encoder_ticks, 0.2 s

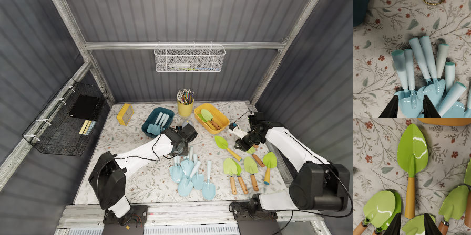R joints -4 86 63 -56 -9 -37, 298 -292 108, 19 16 -97, 58 -81 -2, 34. L joints -48 99 79 -57 -10 -42, 267 50 119, 28 -5 -96, -9 -100 2, 35. Camera -49 60 799, 63 -1 -78, -2 -100 -1
2004,3028,2769,1409,1944,1622,34,1497,3177,2949,1403,1929,1568,35

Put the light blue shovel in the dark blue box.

1986,2984,2729,1419,1930,1583,34,1454,3151,2919,1374,1889,1475,36
